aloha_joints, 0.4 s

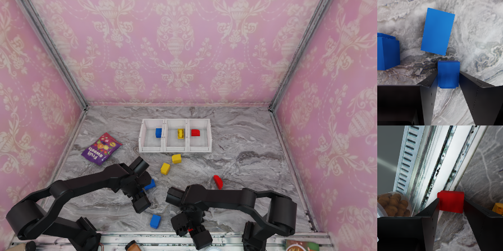R joints 68 90 46 -49 -15 -46, 46 -84 23, -26 4 -97, 89 39 -22, 33. L joints -38 84 40 -38 2 15, 185 152 17, 8 -11 -99, -80 -59 0, 27. Camera -121 -64 880, 63 0 -78, 1 -100 0
[-0.667, 1.467, 0.690, -0.660, 0.034, 0.261, 0.32, 1.182, 1.572, 0.796, -0.855, -0.255, -0.800, 0.38]

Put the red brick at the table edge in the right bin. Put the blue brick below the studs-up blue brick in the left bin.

[-0.659, 1.425, 0.775, -0.788, 0.036, 0.274, 0.00, 1.140, 1.513, 0.900, -1.012, -0.241, -0.831, 0.00]
